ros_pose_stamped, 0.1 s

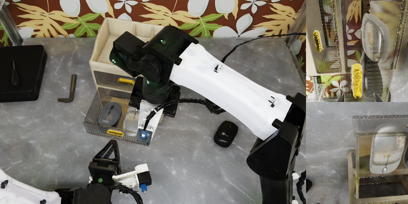R 245 2 221, 20 5 -98, 23 97 9, 62. L 180 108 136, 98 -17 -8, -7 2 -100, 27. Camera -125 4 779, 57 0 -82, 0 -100 0
right_pose: {position: {x: 0.2454, y: 0.0019, z: 0.2210}, orientation: {x: 0.122, y: 0.987, z: 0.035, w: 0.099}}
right_gripper: {position: 0.0621}
left_pose: {position: {x: 0.1801, y: 0.1079, z: 0.1363}, orientation: {x: -0.471, y: 0.562, z: -0.517, w: 0.442}}
left_gripper: {position: 0.0274}

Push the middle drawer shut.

right_pose: {position: {x: 0.2478, y: -0.0020, z: 0.2346}, orientation: {x: 0.123, y: 0.984, z: 0.052, w: 0.119}}
right_gripper: {position: 0.0619}
left_pose: {position: {x: 0.1820, y: 0.1080, z: 0.1353}, orientation: {x: -0.468, y: 0.565, z: -0.521, w: 0.436}}
left_gripper: {position: 0.0279}
